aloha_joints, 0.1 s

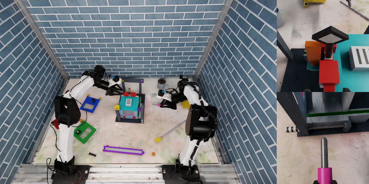R joints -6 107 86 -69 -44 -89, 359 -228 142, 7 69 -72, 99 -13 -2, 14. L joints -14 133 124 -64 57 70, 450 46 174, -5 -85 -52, -100 6 1, 38. Camera -120 -86 875, 63 1 -78, 0 -100 -2
[-0.251, 2.326, 2.166, -1.119, 0.992, 1.215, 0.39, -0.098, 1.872, 1.498, -1.198, -0.764, -1.552, 0.15]

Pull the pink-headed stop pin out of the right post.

[-0.231, 2.327, 2.186, -1.178, 1.029, 1.266, 0.40, -0.154, 1.978, 1.576, -1.175, -0.701, -1.603, 0.00]
